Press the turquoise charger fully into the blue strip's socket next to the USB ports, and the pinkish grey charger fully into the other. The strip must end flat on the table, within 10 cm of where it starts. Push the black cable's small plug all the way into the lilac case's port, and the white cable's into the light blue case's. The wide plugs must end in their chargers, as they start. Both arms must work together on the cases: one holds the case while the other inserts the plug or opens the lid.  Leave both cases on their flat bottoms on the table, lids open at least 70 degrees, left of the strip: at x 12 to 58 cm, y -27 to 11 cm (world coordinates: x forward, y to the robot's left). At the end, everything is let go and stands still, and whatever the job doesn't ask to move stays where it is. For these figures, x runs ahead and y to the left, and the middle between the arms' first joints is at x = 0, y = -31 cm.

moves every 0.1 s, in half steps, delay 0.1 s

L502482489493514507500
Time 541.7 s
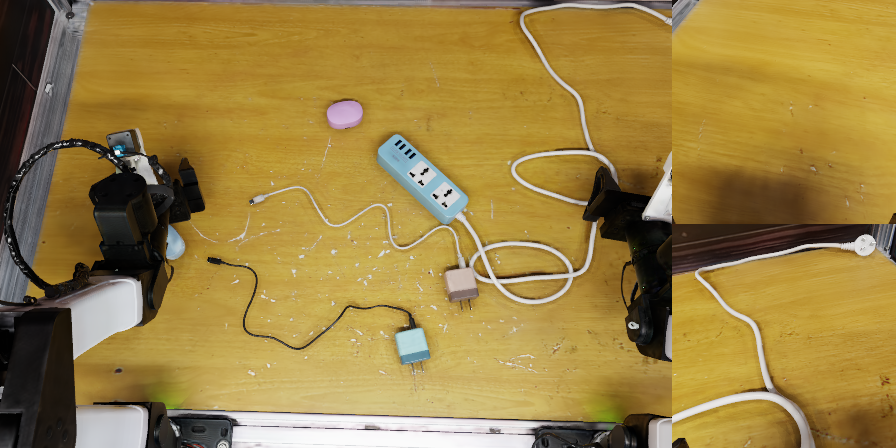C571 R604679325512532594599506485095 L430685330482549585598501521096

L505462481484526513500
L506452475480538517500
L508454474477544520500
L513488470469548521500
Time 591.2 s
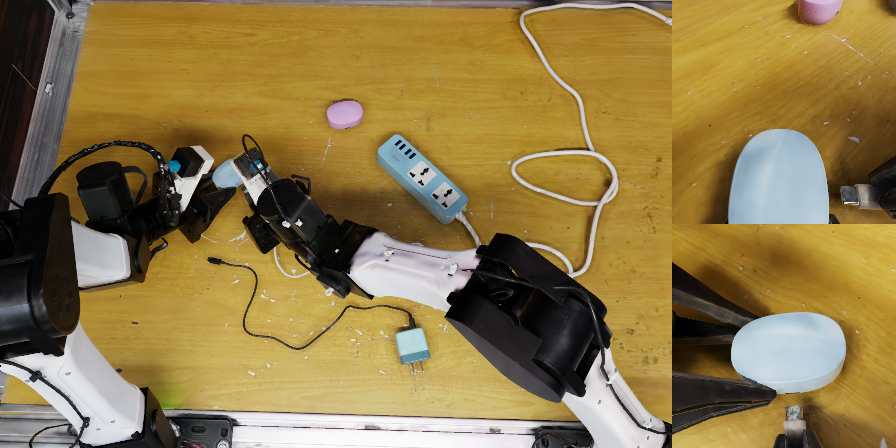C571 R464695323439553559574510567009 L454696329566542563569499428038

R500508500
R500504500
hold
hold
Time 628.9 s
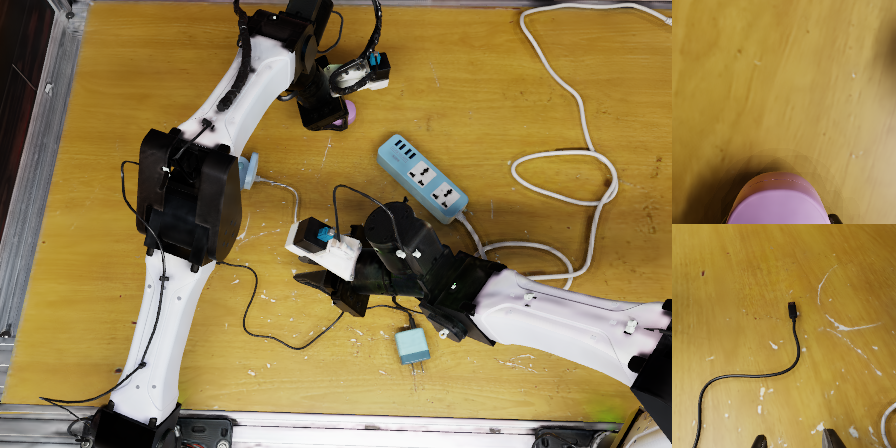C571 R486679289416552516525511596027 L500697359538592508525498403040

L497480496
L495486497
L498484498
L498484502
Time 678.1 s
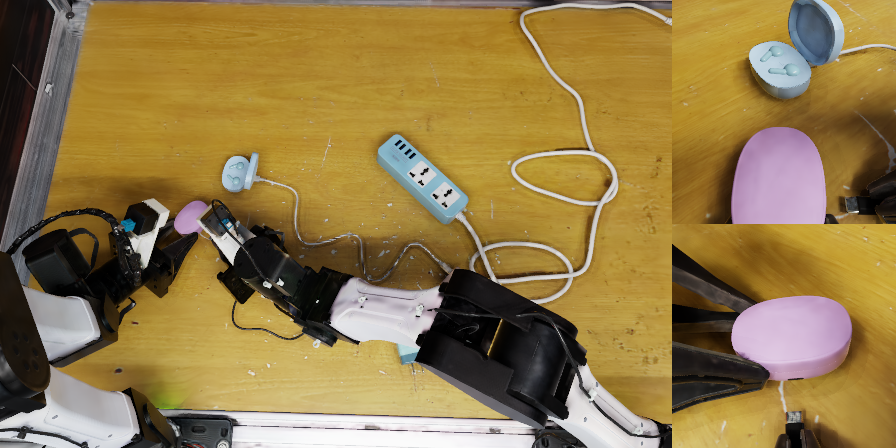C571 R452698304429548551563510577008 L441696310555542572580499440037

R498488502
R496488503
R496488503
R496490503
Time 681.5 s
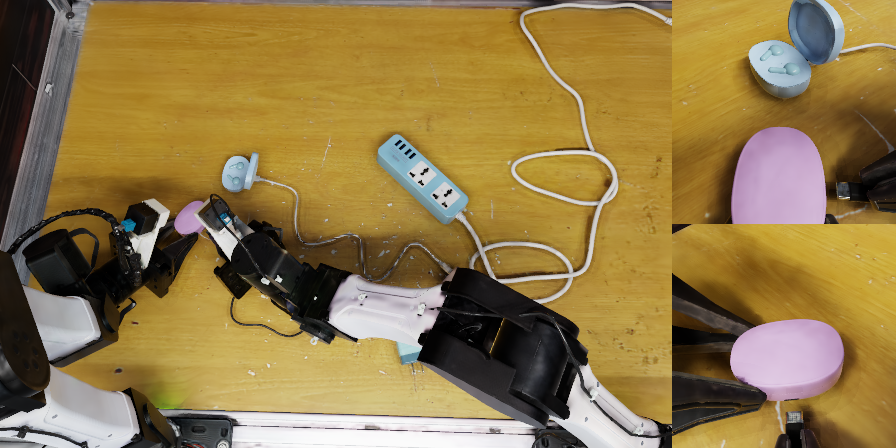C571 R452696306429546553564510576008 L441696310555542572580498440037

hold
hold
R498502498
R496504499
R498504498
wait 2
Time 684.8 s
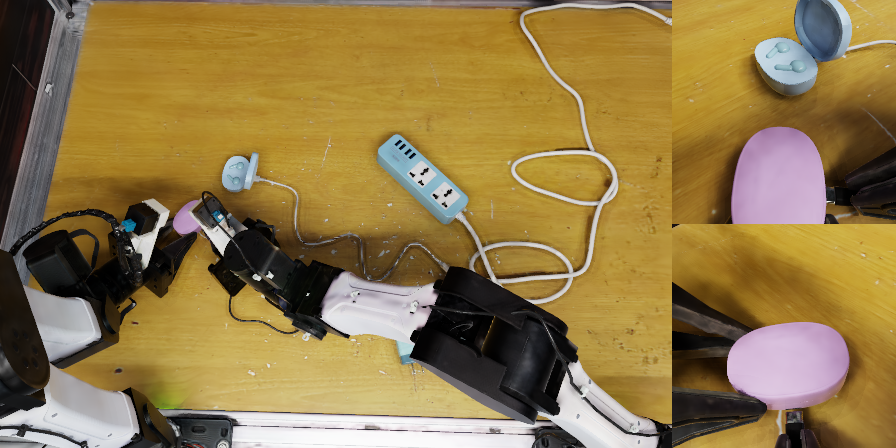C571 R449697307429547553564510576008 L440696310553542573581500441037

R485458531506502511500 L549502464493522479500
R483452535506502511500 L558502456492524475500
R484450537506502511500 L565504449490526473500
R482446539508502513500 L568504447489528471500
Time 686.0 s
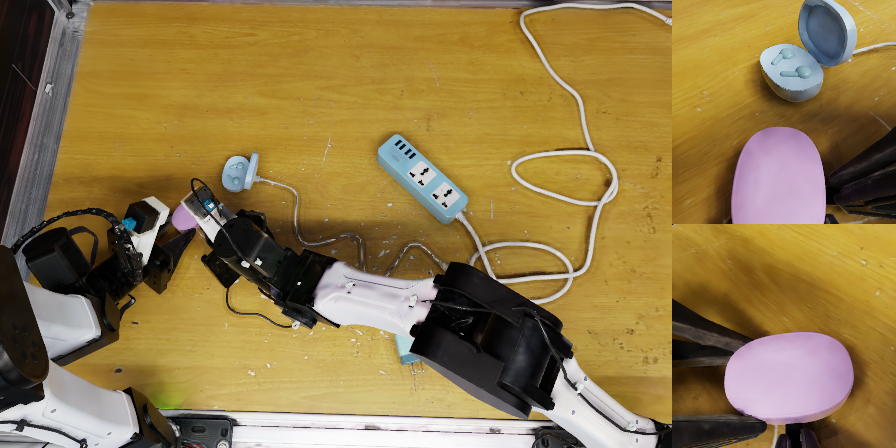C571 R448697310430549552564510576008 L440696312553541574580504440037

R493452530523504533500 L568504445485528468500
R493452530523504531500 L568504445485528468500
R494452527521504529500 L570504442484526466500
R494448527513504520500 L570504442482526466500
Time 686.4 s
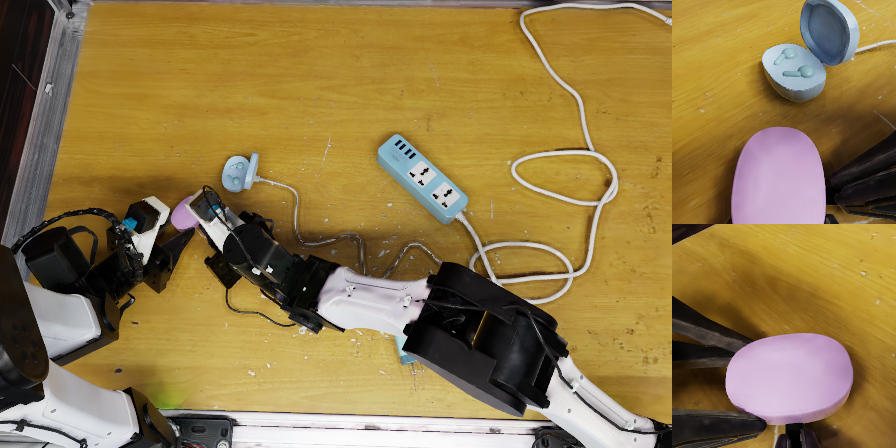C571 R447697310427542554563511577008 L439696312553541574580506440037

R494446527508504511500 L572504442482528464500
R494448527506504511500 L571504440482528464500
R494448527508504511500 L572504442482528464500
R494448527508504511500 L572504442482528464500
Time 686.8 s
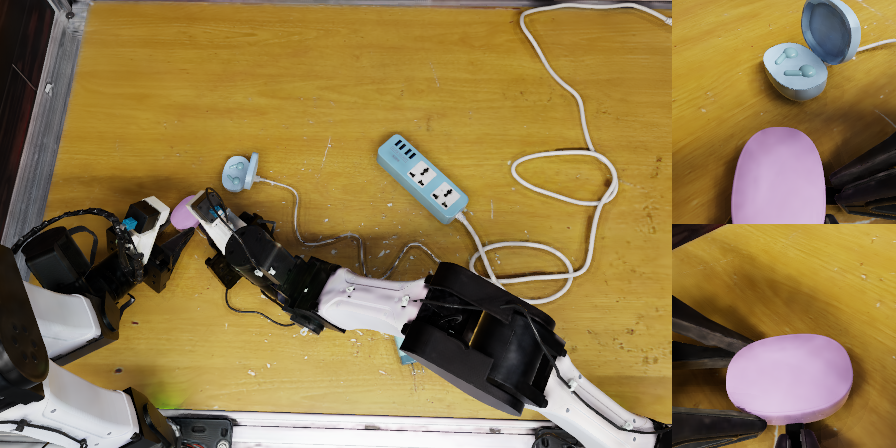C571 R447697310427541554563511577008 L439696312552541574580506440037

R494446527508504511500 L572502442482528464500
R494446527508504511500 L572502442484528464500
R495446529508504511500 L572502442484528464500
R495446529508504511500 L572502442484528464500
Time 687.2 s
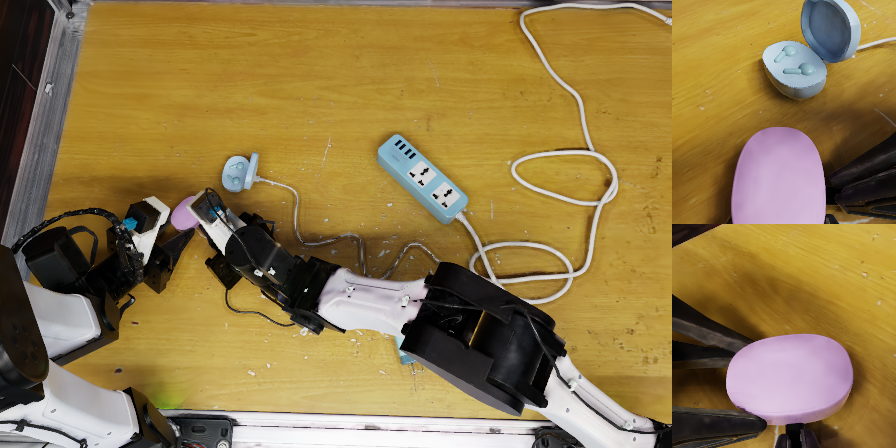C571 R447697310427541554563511577008 L439696312552542574580506440037

R495444529508504513500 L572500442484528464500
R496456523506504509500 L558502454487522472500
R497468517505502507500 L543502465491516479500
R498480512503502506500 L529502477494512485500
R499490506503502504500 L516504487496506490500
R501496504500500502500 L511506490497504494500
R500500502 L505506495498502498500
L505506493497502496515
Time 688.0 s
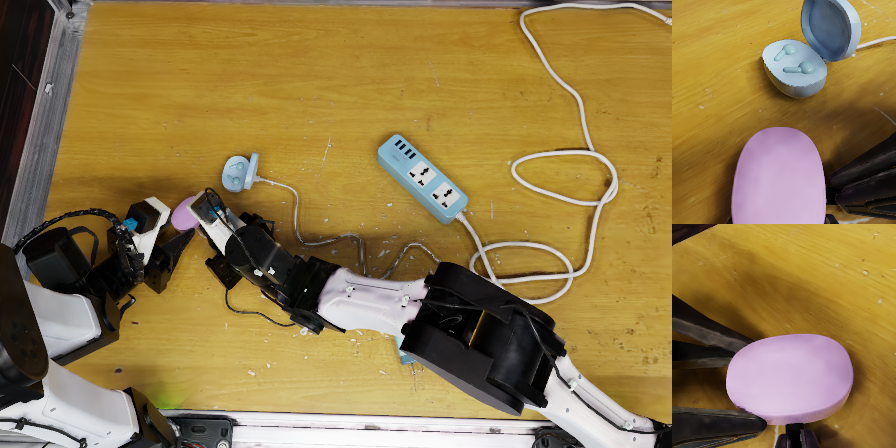C571 R447698310427542554563511577008 L439696312552542574580506440037

L507504493497502496515
L507504493497502496510
L505502495
L504502497
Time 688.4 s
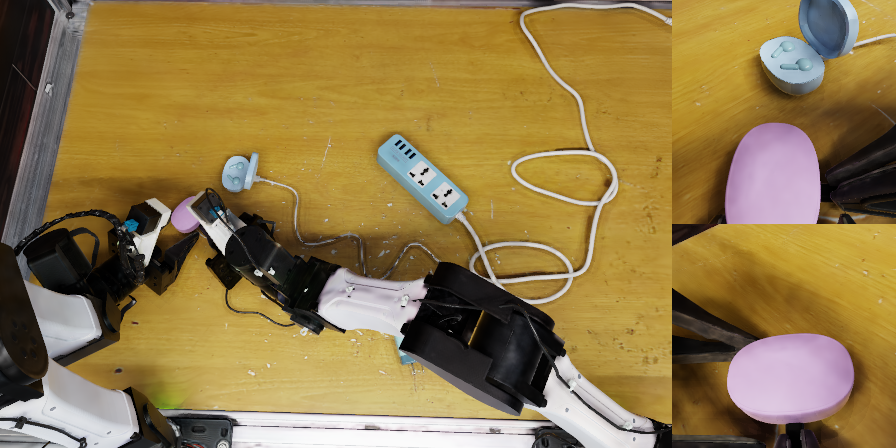C571 R447698310427541554563511577008 L440697311552542574580505440050

L504502497
L501480492500502498508
L496460486500502498508
R502504502 L488438490
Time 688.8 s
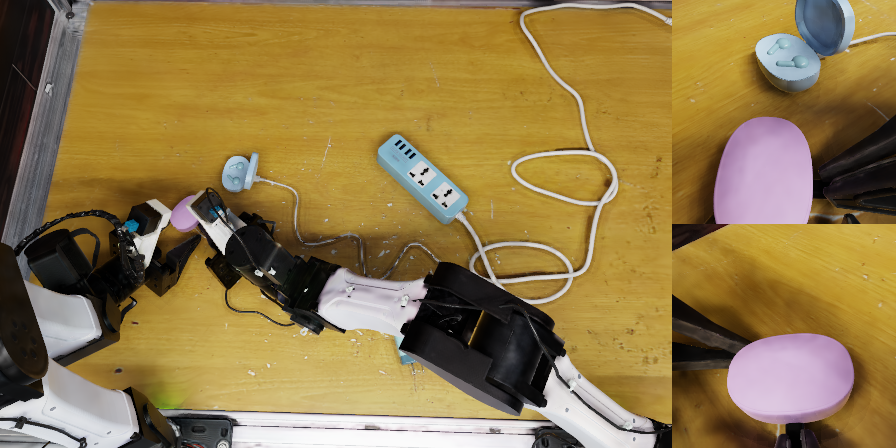C571 R447697310426540554563511577008 L440696310553543573580503440056

R502504502 L485430494
R502504500500500498515 L479454507498514498494
R502502500500500498515 L479476518495526497494
R502494498500500498524 L481498521493538493488
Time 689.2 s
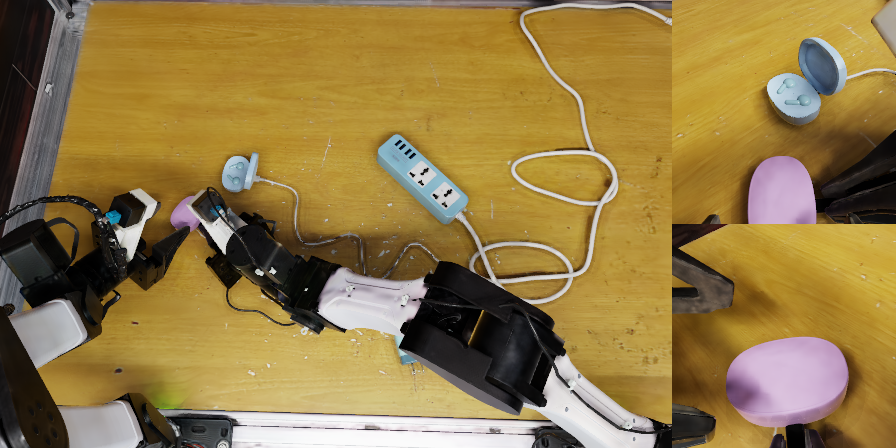C571 R447697310426540554563511577016 L437686312555541573578506438054

R502490498500500498515 L494508515493548493488
R500488498500500498529 L503510508494554491488
R500488500500500498522 L507506503498556490488
R494492503503500491521 L508506497498558488488
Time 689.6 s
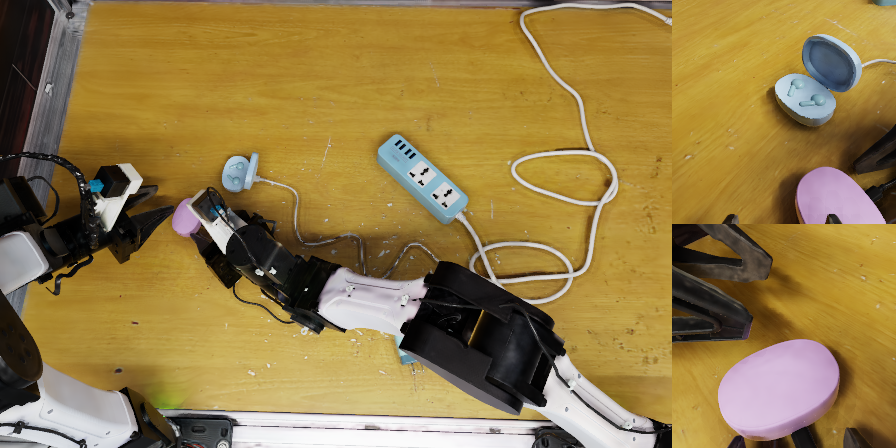C571 R447697310426540554563511577051 L434688319570542557562503422037

R489494508504500485510 L513504490498554486488
R489496508504500485505 L517496479498540486488
R491504506505498483510 L522494470496526488488
R496522503503498481510 L519492469496514488488
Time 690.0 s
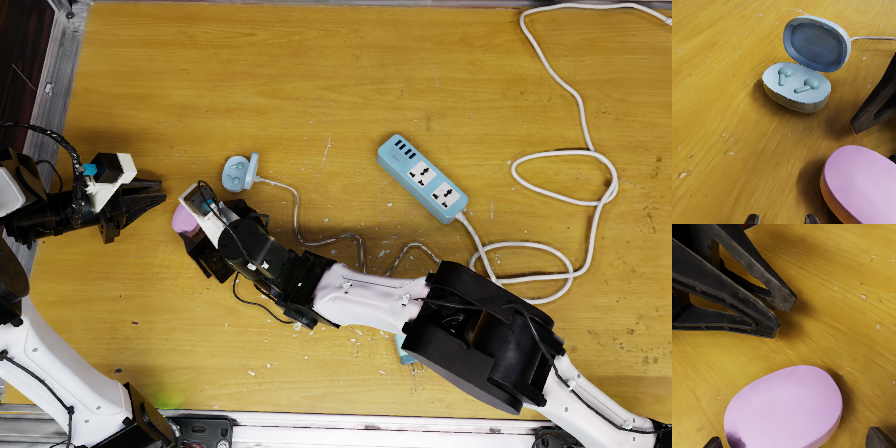C571 R445694312427540555563509577068 L432691323582541539542502409019

R498528500503498479505 L513498482497508492491
R498526500503498479500 L509504491499504492493
R496520501503498481500 L505506495499502494495
R496514501503500483500 L504506497499500494500
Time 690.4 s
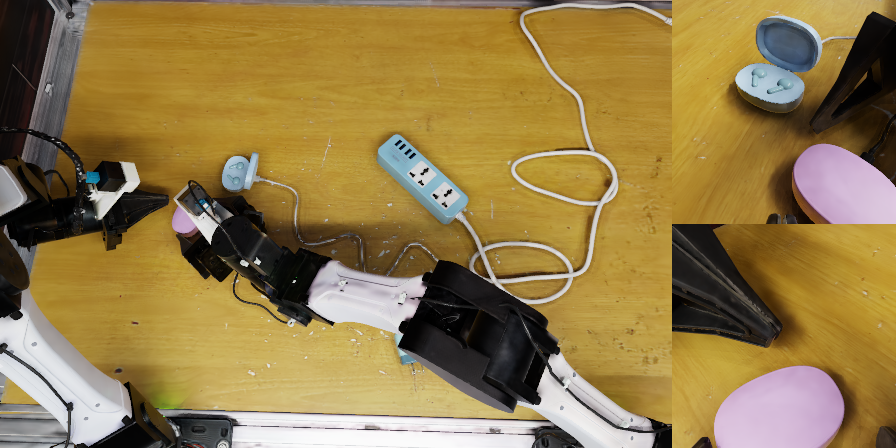C571 R444696313429543555563505577075 L433692320585540535538501408002

R498512498504500487500 L504502497
R501514496502498488500 L504498497
R501514496502498489500 L506498497497500494500
R501512496500498490500 L505496495497500492500
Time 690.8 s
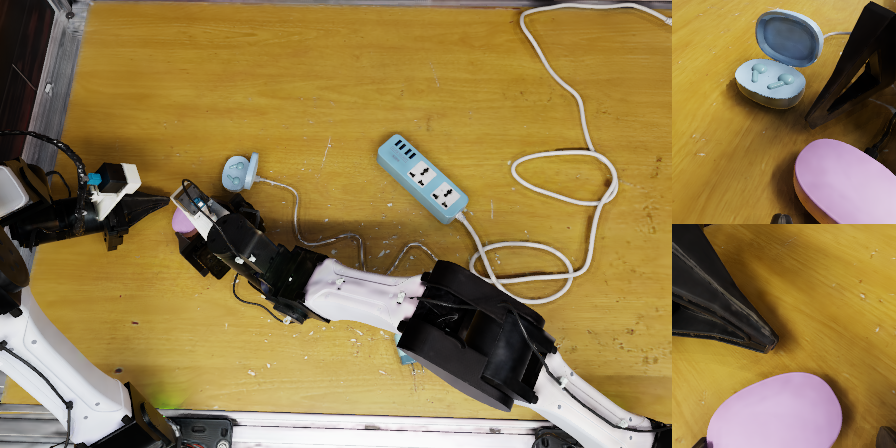C571 R444696314430544556564503577075 L433693320584540536538502408000

R499512494501498492500 L505496495497500492500
R499508496501498492500 L505496495497500492500
R500504498 L503494495497500494500
L504494497
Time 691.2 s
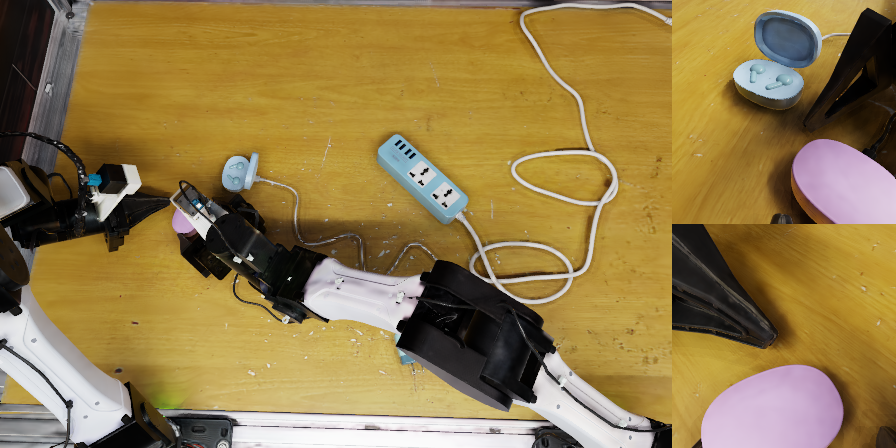C571 R444698314431546556563500577075 L434694320585539535538500408000

L502496500
hold
hold
hold
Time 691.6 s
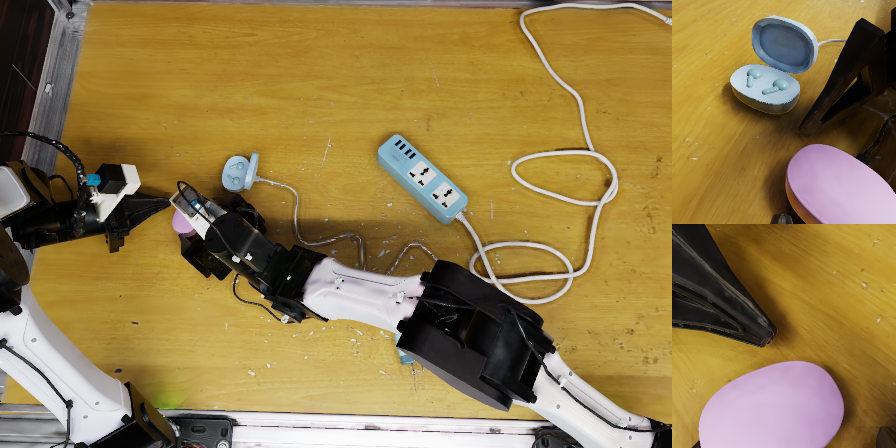C571 R445698314432548556563499578075 L434693319586538535538499408000

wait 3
R498498498500488502500 L497504496500488500500
R495498497498476502500 L495506493500476502500
R492498491498462502500 L494506489500466502500
R495498493499456504500 L486494500505460505500
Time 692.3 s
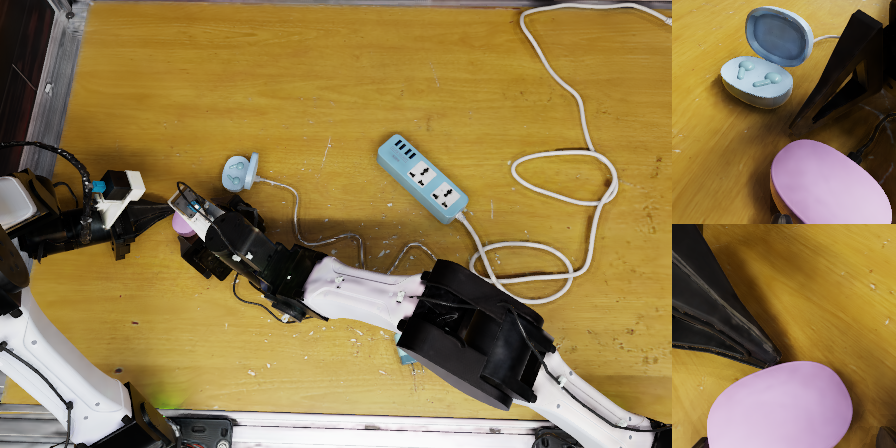C571 R444698313430548553559499581075 L436696316585538538542495410000

R495498493499452504495 L472488517511456508500
R494498485499450504495 L467490519511454508500
R491498479501460504500 L467490523511464506500
R490498477501472504500 L468486529511476508500
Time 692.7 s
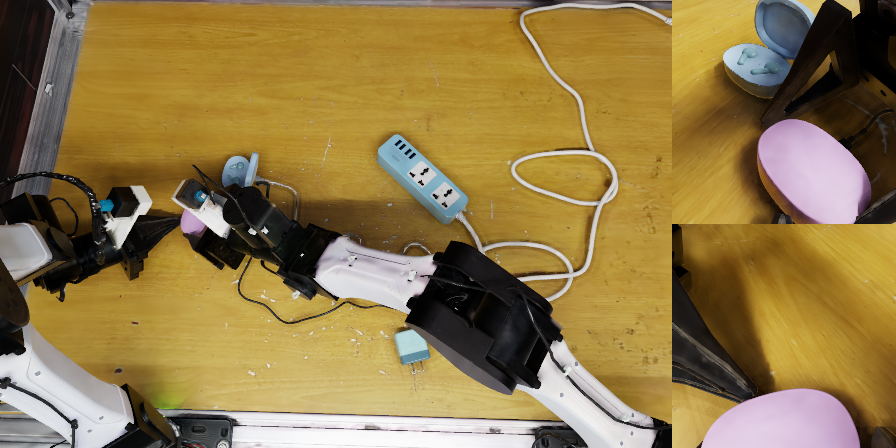C571 R444698315421548538544500590071 L437697313577538552558493419000

R491498479499482504500 L469484531512486510500
R492498485499488504500 L473486523510490511500
R494498487499490504500 L478488516508492509500
R494498489499492504500 L480490513508492509500
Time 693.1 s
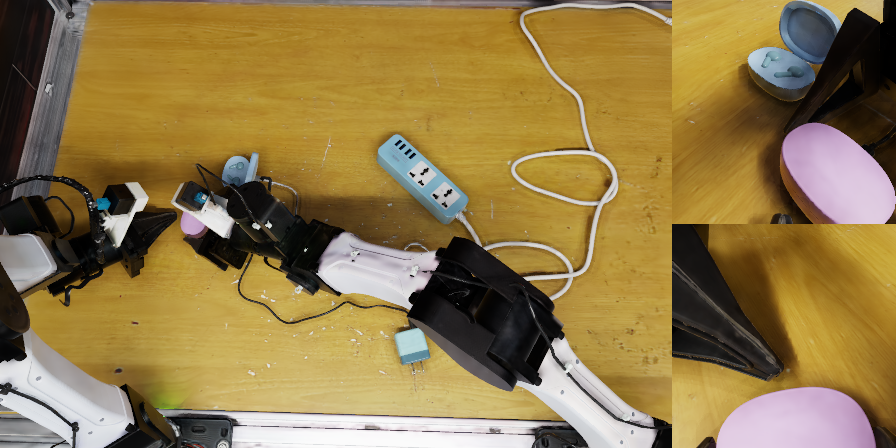C571 R444698313418548533537500593071 L436696315574537557562495422000

R495498493500494502500 L483492509506494509500
R497498496 L490496504503496506500
L496502501
L500504498
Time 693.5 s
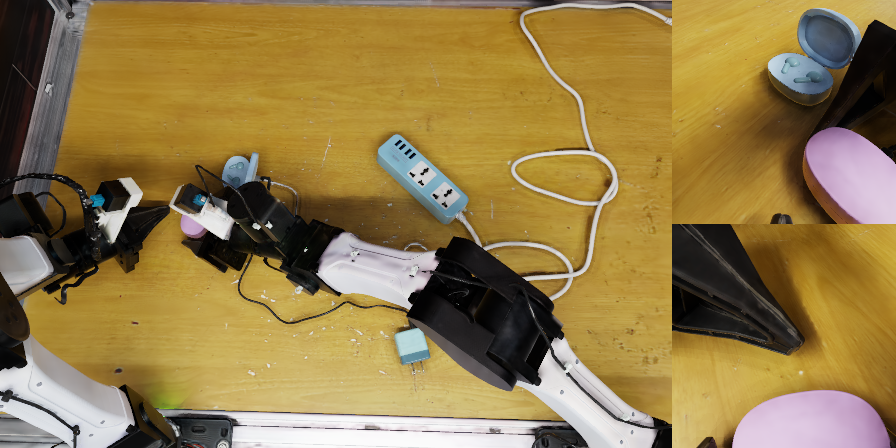C571 R443698312417547530534501594071 L433694317571538560565500424000

L502504498
L502502498
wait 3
R504500501 L507502495500494500500
R509500503 L511502494500488500500
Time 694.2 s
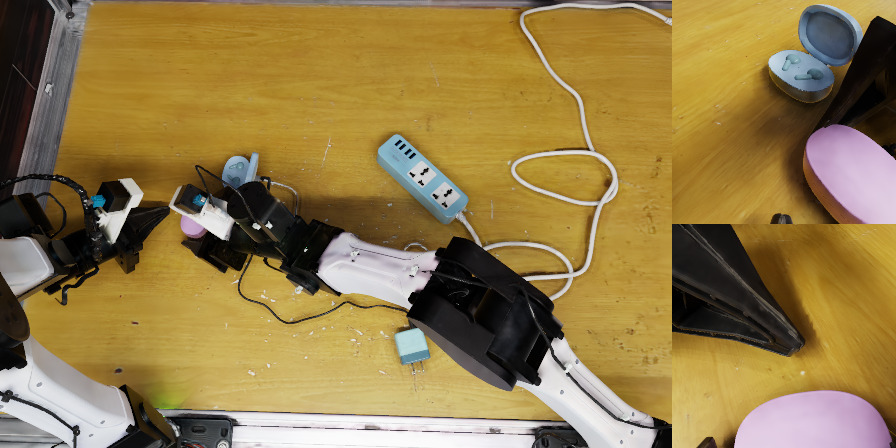C571 R443698312417547530534501594071 L433695317570538560565499424000

R511500502 L515502494500484500500
R514502502 L509494505504484501500
R520504501 L503490516507490503500
R525502502 L499488518507494505500
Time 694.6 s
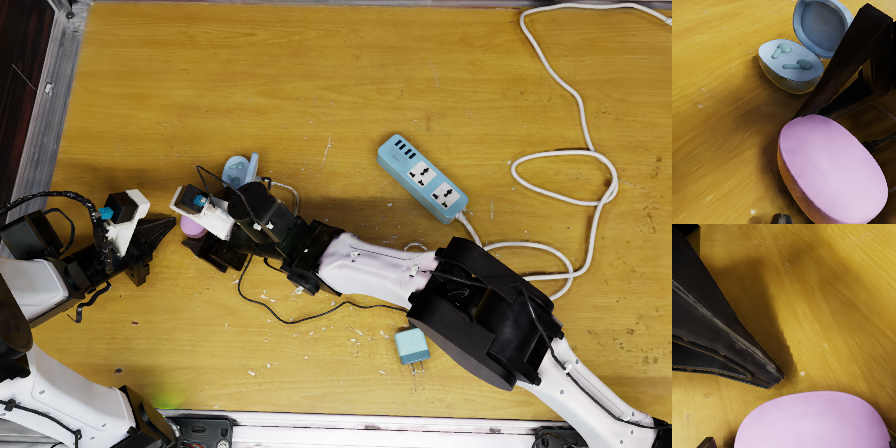C571 R443698312416546530534500594071 L436697313566539564571496430000

R525498504 L497490519507498505500
R523498502 L500492512505500503500
R521498503497502494500 L503494508
R521498503497502494500 L505496505
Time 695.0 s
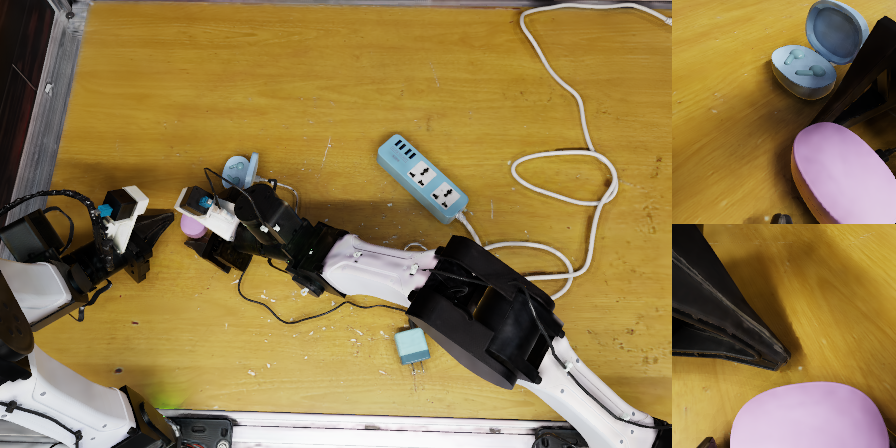C571 R444698312415544530533500594071 L435696315564539566573497431000

R520498501497502494500 L503496506
R520498501497502494500 L501496504
R516498501497502494500 L500498502
R510500500497502494500
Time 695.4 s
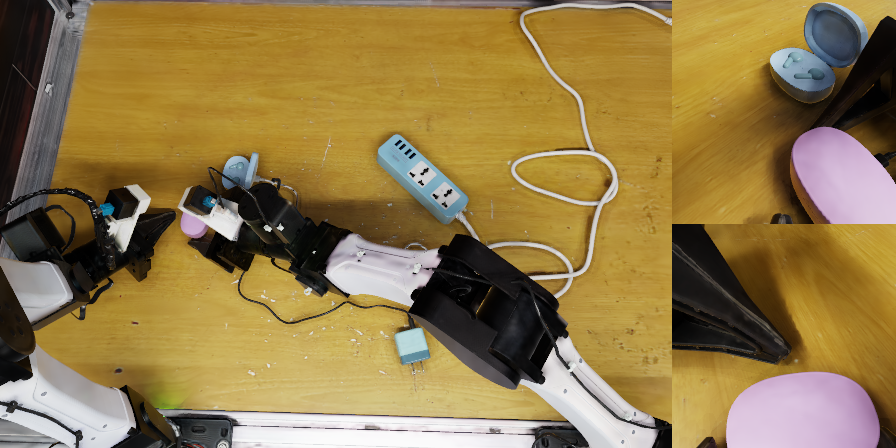C571 R446698312416545530533500594071 L435696315564538566572498431000

R504498501
hold
hold
hold
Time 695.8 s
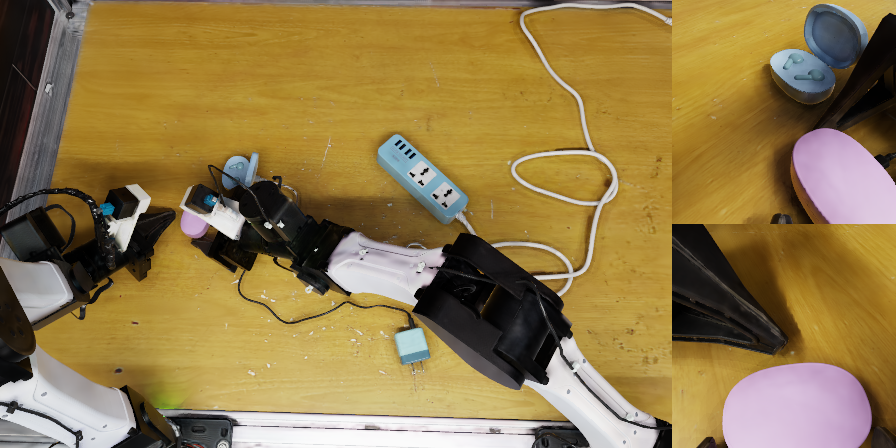C571 R447698312417547529534500594071 L435695315564538566572499431000

hold
hold
R498498500500500502495
R498498500500500500495
R498498500500500502494
